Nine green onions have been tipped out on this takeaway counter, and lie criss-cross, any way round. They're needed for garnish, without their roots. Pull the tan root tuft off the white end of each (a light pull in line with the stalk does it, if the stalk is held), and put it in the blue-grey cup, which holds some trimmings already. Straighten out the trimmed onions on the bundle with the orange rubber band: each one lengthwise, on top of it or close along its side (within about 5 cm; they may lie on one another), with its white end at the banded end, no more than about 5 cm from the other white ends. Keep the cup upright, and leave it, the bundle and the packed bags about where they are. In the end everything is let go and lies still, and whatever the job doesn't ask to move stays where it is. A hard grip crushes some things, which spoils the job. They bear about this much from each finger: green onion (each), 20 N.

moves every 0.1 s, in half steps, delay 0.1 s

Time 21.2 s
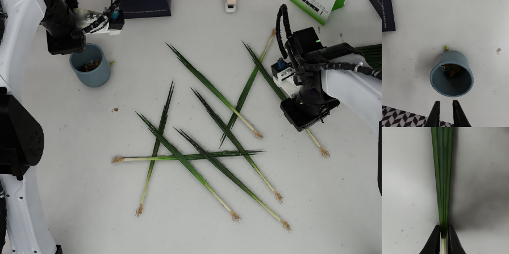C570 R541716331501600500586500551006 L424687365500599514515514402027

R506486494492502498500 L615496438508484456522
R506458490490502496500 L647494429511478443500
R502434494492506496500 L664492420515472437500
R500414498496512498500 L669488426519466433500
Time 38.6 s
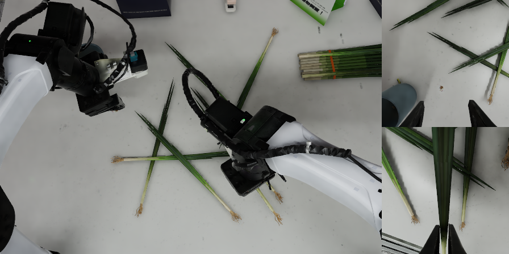C570 R510703297501600500584499554007 L446690338532593517527508404057

R517456553496644494500 L648442419540464418500
R517458553494648494500 L644434419544460416500
R517456553494650494500 L641424425544454412500
R516460547496640494500 L625430430536454418500
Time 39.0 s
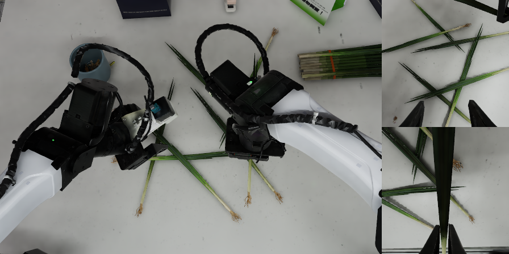C570 R510695309500600500598500482007 L470690313558574535543509410057

R516462541496630494500 L609436437528456423500
R515472527496598494500 L580446466519464437500
R513480517496570496500 L560454489512470451500
R512490503496542494500 L550466532506474468483
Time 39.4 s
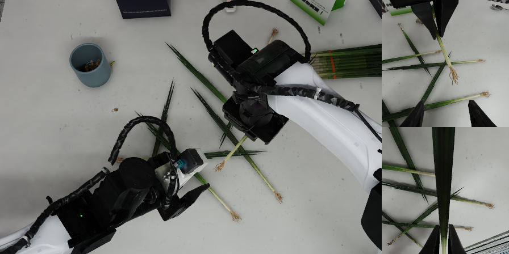C570 R511690317499600501573501431007 L487690297570555546552505415057

R512492497496526494500 L552486548501480482483
R510494496498514496500 L548490546501488488490
R510492498498510496500 L544472540505492486500
R508492498498506496500 L529458527509494482500
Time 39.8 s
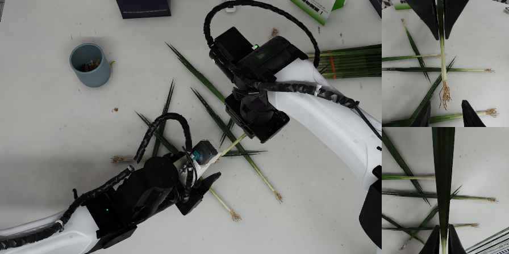C570 R511690318500600499564500423007 L493695301566557549559503419040

R508492498500506496500 L521458517509496482500
R508494500 L515460511507496484500
R508496500 L513462511507496484500
R506498502 L513464511507496484500
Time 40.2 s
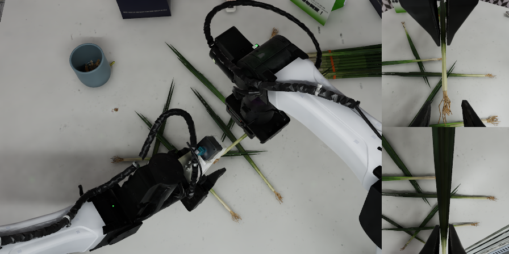C570 R511690317500600499562499421007 L494694303566556550559502419040

R504498502 L510464510507496486500
R502498504 L510468508507498488500
R502498502 L506474506506498490500
L504480506506498492500
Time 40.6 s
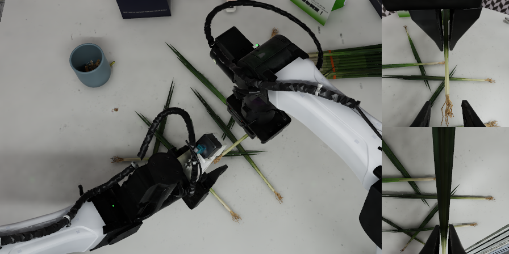C570 R512689317501600499561498421007 L495692304568552552560501420040

L502486502504500494500
L500492500
hold
L498504496
